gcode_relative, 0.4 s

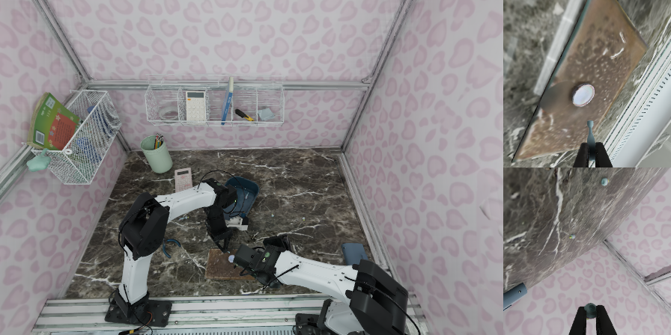R 231 -163 130, 80 -36 -49, 61 45 65, 10. L 203 51 61, -54 -23 -81, -63 -52 57, 8. Camera -91 -70 877, 64 5 -76, 7 -100 0

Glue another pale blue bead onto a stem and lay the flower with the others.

T1 G91 G1 X10.9 Y29.0 Z4.1 A0.9 B0.3 C0.9 S0.0
T2 G91 G1 X41.5 Y20.4 Z18.3 A-21.1 B-7.5 C-1.2 S0.0
